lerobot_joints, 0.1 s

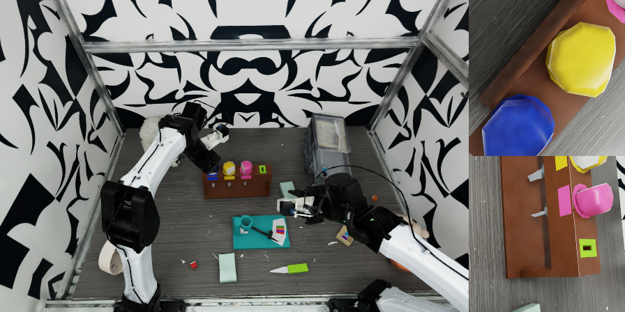R joints 33 58 44 -22 -9 -63, 263 -105 216, 59 56 -58, 72 -5 69, 29. L joints -16 111 106 -65 13 28, 408 142 190, 21 -30 -93, -74 -67 5, 62. Camera -124 68 889, 63 -1 -78, -1 -100 0
{"right_j1.pos": 32.8, "right_j2.pos": 58.5, "right_j3.pos": 44.4, "right_j4.pos": -22.3, "right_j5.pos": -9.1, "right_j6.pos": -63.3, "right_grip.pos": 32, "left_j1.pos": -16.1, "left_j2.pos": 110.9, "left_j3.pos": 106.0, "left_j4.pos": -65.4, "left_j5.pos": 13.2, "left_j6.pos": 28.3, "left_grip.pos": 69}

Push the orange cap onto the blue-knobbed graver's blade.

{"right_j1.pos": 32.8, "right_j2.pos": 58.5, "right_j3.pos": 44.4, "right_j4.pos": -22.3, "right_j5.pos": -9.1, "right_j6.pos": -63.3, "right_grip.pos": 34, "left_j1.pos": -14.5, "left_j2.pos": 107.4, "left_j3.pos": 104.8, "left_j4.pos": -67.6, "left_j5.pos": 10.1, "left_j6.pos": 25.7, "left_grip.pos": 68}
